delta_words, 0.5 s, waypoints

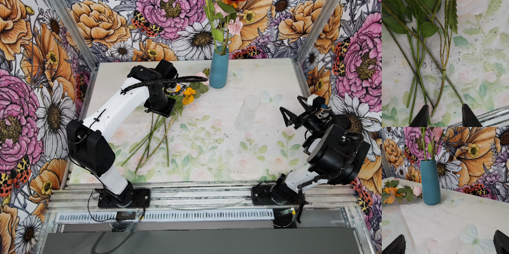R 384 702 483, -54 0 84, 84 1 54, 94. L -118 699 448, 7 99 15, 92 0 -40, 37. Camera 888, -2 88 48, 100 2 0

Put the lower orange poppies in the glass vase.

R right 0 close 1 L right 10 down 136 away 23 tipaway 3 cw 2 tipright 1 close 6
